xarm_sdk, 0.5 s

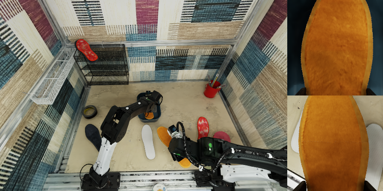R 126 -89 174, 46 24 -86, 48 -88 1, 64. L 444 35 48, 50 3 -86, 2 -100 -2, 65. Camera -94 58 866, 63 1 -78, -2 -100 -2
right.set_servo_cartesian([126.2, -89.1, 174.1, 179.1, -30.9, 29.3])
right.set_gripper_position(588)
left.set_servo_cartesian([443.8, 35.0, 47.6, -178.7, -30.2, 0.7])
left.set_gripper_position(595)

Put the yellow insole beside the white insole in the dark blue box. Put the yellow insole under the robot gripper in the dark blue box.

right.set_servo_cartesian([125.8, -89.9, 172.3, 178.8, -30.7, 29.6])
right.set_gripper_position(209)
left.set_servo_cartesian([446.3, 33.4, 16.8, -179.7, -31.2, 1.1])
left.set_gripper_position(271)
